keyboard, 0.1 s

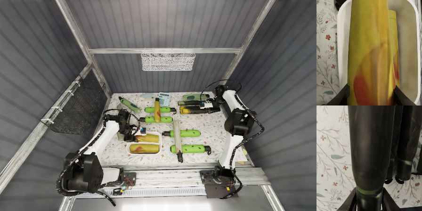R 419 700 509, -13 99 6, 2 -6 100, 33. L -150 681 275, 45 89 -1, -4 0 -100, 46. Camera 795, -1 77 63, 100 1 0

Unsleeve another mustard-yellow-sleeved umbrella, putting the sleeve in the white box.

R> f7 w1 x33 L> d2 f5 w1 x44
